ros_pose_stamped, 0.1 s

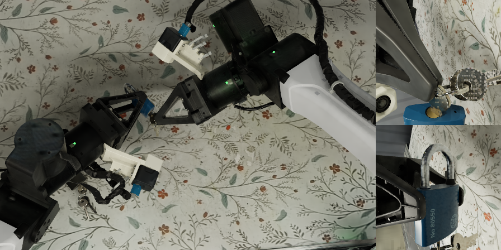R 282 17 132, -28 85 -44, 30 -36 -88, 1. L 306 59 130, 59 -73 -36, -22 28 -93, 37. Camera 164 8 760, 16 -4 -99, -9 -100 3
right_pose: {position: {x: 0.2815, y: 0.0172, z: 0.1324}, orientation: {x: -0.823, y: -0.207, z: 0.038, w: 0.527}}
right_gripper: {position: 0.0011}
left_pose: {position: {x: 0.3060, y: 0.0592, z: 0.1304}, orientation: {x: -0.273, y: 0.777, z: -0.535, w: 0.189}}
left_gripper: {position: 0.0374}

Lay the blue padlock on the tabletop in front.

right_pose: {position: {x: 0.2785, y: 0.0131, z: 0.1271}, orientation: {x: -0.770, y: -0.174, z: 0.082, w: 0.608}}
right_gripper: {position: 0.0000}
left_pose: {position: {x: 0.3025, y: 0.0573, z: 0.1295}, orientation: {x: -0.269, y: 0.780, z: -0.536, w: 0.178}}
left_gripper: {position: 0.0000}
